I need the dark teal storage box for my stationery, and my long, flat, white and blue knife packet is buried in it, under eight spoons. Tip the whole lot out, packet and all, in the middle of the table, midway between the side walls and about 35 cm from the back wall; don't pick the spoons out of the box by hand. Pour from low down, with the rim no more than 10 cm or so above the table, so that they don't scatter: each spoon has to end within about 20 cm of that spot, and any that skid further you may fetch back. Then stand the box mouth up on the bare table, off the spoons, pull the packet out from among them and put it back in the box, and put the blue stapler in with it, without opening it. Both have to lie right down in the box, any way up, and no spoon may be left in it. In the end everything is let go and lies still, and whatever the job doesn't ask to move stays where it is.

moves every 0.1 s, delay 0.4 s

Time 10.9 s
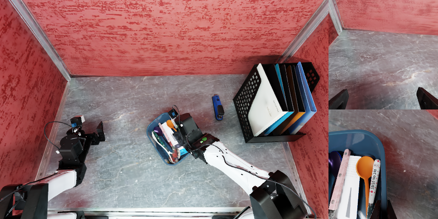C561 R521691333490576564582470549005 L419690336500533594600491503091

R500471525514512502495
R499471524513511502495
R499471523513510502495
R498471523513510502495
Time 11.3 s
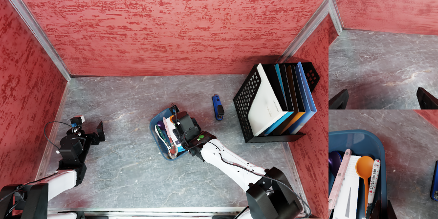C561 R523691337499574567585465539005 L419690336500533594600491503091

R498472521513509503495
R497472519512507504495
R496473518511506504495
R495473517511505504495
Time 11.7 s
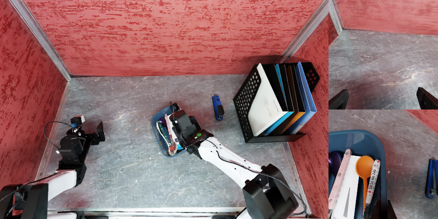C561 R524690338505572569586462534005 L419690336500533594600491503091

R495473517511504504495
R495473517511504504495
R494474516511503505495
R493476515510502505495
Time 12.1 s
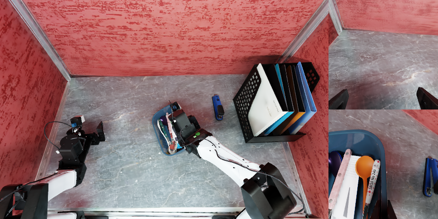C561 R524690339507572569587461531005 L419690336500533594600491503091

R494482511508502505495
R495487507505501504495
R496492504503500503495
R497495502
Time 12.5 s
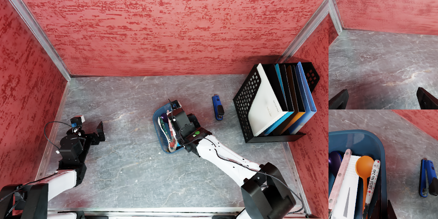C561 R524687341509568572587460527005 L419690336500533594600491503091

R498497500
R499498500
hold
hold
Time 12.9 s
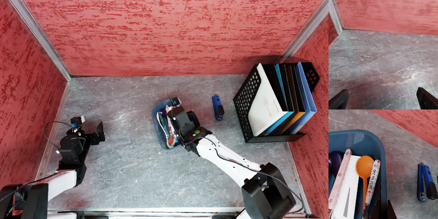C561 R523684343508565575589461524005 L419690336500533594600491503091

hold
hold
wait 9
R499497499501500498495
R497496499502500496495
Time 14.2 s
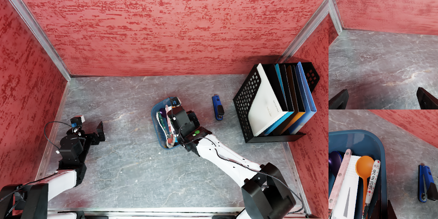C561 R523684343507566575589461525005 L419690336500533594600491503091

R492493498504499490495
R489490497506498484495
R488489496507498478495
R489493496507498473495
R492499496507500468495
R494505496506501465495
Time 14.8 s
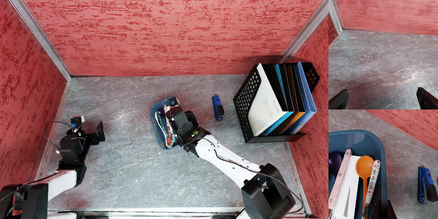C561 R519681343507562578587458526005 L419690336500533594600491503091

R495508494506502463495
R496508493507502463495
R496507492508503463495
R494505493510503463495
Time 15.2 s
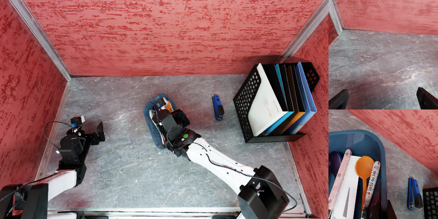C561 R510674341514551585574437525005 L419690336500533594600491503091

R495504494511504464495
R497501496512504465495
R504499498513505466495
R508498499513506467495
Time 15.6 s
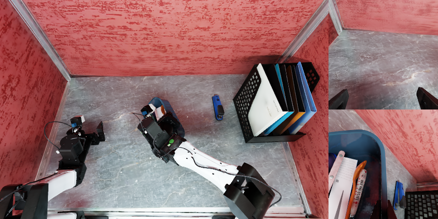C561 R504675339522542588555420524005 L419690336500533594600491503091

R516502500511506468495
R521507500508507467495
R524510503506507468495
R527510506504507469495
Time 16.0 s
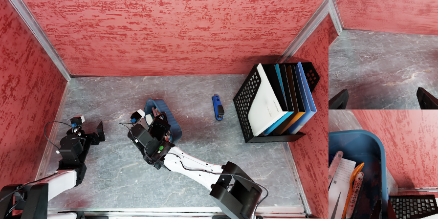C561 R499672339527524593535408514005 L419690336500533594600491503091

R528510509502507471495
R531510512501507472495
R531512514499507472495
R528516513496505472495
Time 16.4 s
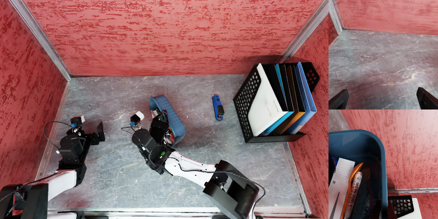C561 R501670339530508595514401504005 L419690336500533594600491503091

R523519514493504472495
R518522514490502472495
R513528513488501473495
R509532513485500474495
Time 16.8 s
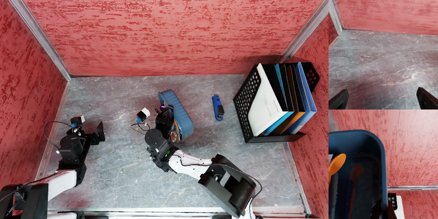C561 R511664345537496593495400498005 L419690336500533594600491503091

R505534512484499476495
R503534511484499477495
R503533512484499478495
R502531511485499479495
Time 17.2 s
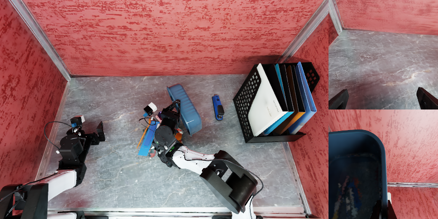C561 R516661348540493591484401499005 L419690336500533594600491503091

R503531511485499480495
R503531510485499480495
R502531508485499481495
R501531506486499483495
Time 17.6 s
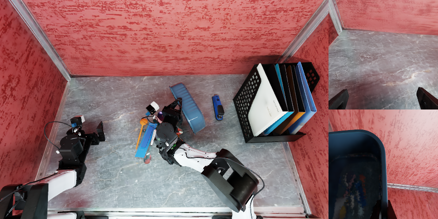C561 R517661350540493591478403503005 L419690336500533594600491503091

R500531504488499485495
R501530503488499486495
R501530503489499486495
R501530503489499487495
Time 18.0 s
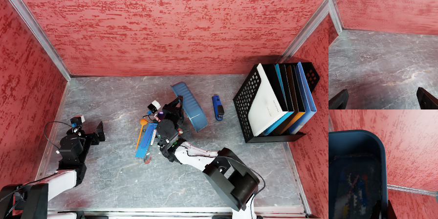C561 R518662352541494591473404506005 L419690336500533594600491503091

R501529503490499488495
R501527502491499490495
R501525500492500492495
R501521500494500494495
